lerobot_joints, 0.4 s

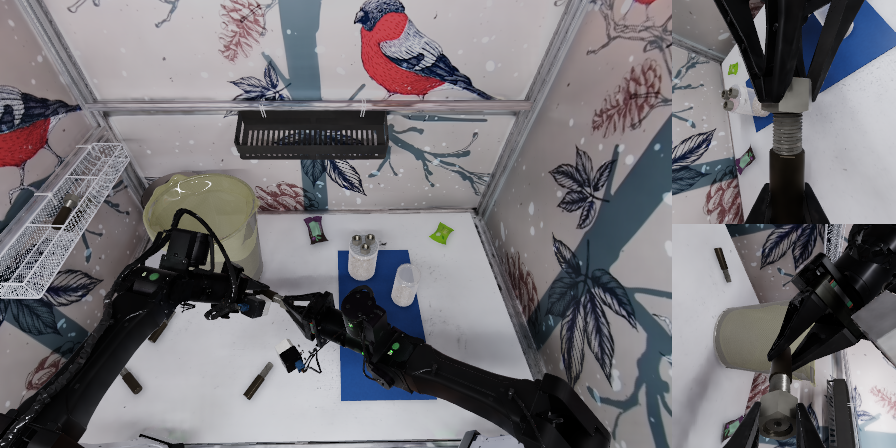R joints 51 80 48 20 -9 -86, 260 59 260, 48 85 -19, 20 11 97, 26. L joints -14 78 71 -49 39 98, 298 125 249, 29 -70 -65, -72 29 -63, 21. Camera -83 -33 894, 67 0 -75, 0 -100 0
{"right_j1.pos": 51.4, "right_j2.pos": 79.8, "right_j3.pos": 47.8, "right_j4.pos": 19.8, "right_j5.pos": -8.6, "right_j6.pos": -85.8, "right_grip.pos": 27, "left_j1.pos": -13.6, "left_j2.pos": 77.6, "left_j3.pos": 71.3, "left_j4.pos": -49.3, "left_j5.pos": 38.7, "left_j6.pos": 98.0, "left_grip.pos": 22}

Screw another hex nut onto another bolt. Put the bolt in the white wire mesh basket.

{"right_j1.pos": 51.0, "right_j2.pos": 80.4, "right_j3.pos": 48.1, "right_j4.pos": 20.7, "right_j5.pos": -9.9, "right_j6.pos": -25.6, "right_grip.pos": 0, "left_j1.pos": -13.4, "left_j2.pos": 77.7, "left_j3.pos": 71.4, "left_j4.pos": -49.4, "left_j5.pos": 38.6, "left_j6.pos": 98.0, "left_grip.pos": 0}
